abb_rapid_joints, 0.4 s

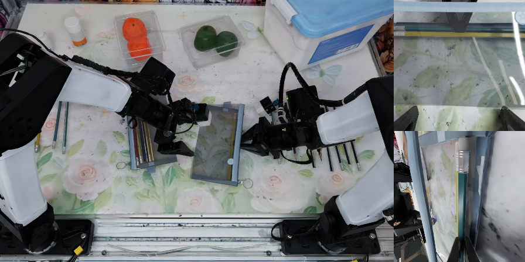R joints 12 96 23 11 -50 35, 228 -127 14, 13 81 -57, -9 -56 -82, 6. L joints -36 112 54 -8 39 53, 245 -9 14, -11 -68 -72, -99 16 0, 90. Camera -119 -8 704, 48 -2 -88, 0 -100 2
T_ROB_R: MoveAbsJ [11.8,96.4,22.9,10.9,-50.4,34.5], vmax, fine, tool0;
T_ROB_R: g_MoveTo 5.7;
T_ROB_L: MoveAbsJ [-36.4,111.6,54.0,-8.3,38.6,53.4], vmax, fine, tool0;
T_ROB_L: g_MoveTo 89.5;

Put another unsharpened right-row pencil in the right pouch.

T_ROB_R: MoveAbsJ [13.3,95.6,23.6,7.6,-48.1,35.1], vmax, fine, tool0;
T_ROB_R: g_MoveTo 0.0;
T_ROB_L: g_MoveTo 90.1;
